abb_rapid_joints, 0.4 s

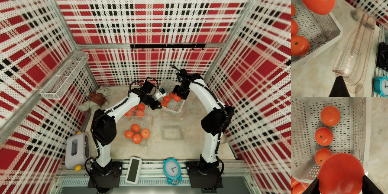R joints 14 119 122 -77 5 45, 448 -203 199, 28 -2 -96, -51 -85 -13, 63. L joints -35 114 101 -45 37 13, 346 -55 199, 0 -73 -68, -86 -35 38, 0. Camera -51 54 796, 64 0 -77, -1 -100 0
T_ROB_R: MoveAbsJ [13.9,119.4,122.1,-76.7,5.2,45.3], vmax, fine, tool0;
T_ROB_R: g_MoveTo 62.6;
T_ROB_L: MoveAbsJ [-34.8,113.8,101.2,-45.0,36.6,13.0], vmax, fine, tool0;
T_ROB_L: g_MoveTo 0.0;

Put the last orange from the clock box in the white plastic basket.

T_ROB_R: MoveAbsJ [14.2,121.2,111.0,-67.9,2.3,44.0], vmax, fine, tool0;
T_ROB_R: g_MoveTo 56.1;
